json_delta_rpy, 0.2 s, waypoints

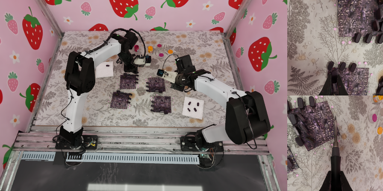R 313 -182 87, 51 17 -84, 84 -32 44, 15. L 392 30 57, -1 -31 -95, -100 -5 2, 9. Camera -168 -40 832, 46 2 -89, 2 -100 -2

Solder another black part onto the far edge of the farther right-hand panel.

{"right": {"position": {"x": -3.1, "y": -3.9, "z": -9.5}, "rotation": {"roll": -0.6, "pitch": 0.8, "yaw": -0.9}, "grip": 0.00}, "left": {"position": {"x": -3.1, "y": -44.4, "z": 1.3}, "rotation": {"roll": -1.7, "pitch": -0.9, "yaw": 1.5}, "grip": 0.00}}
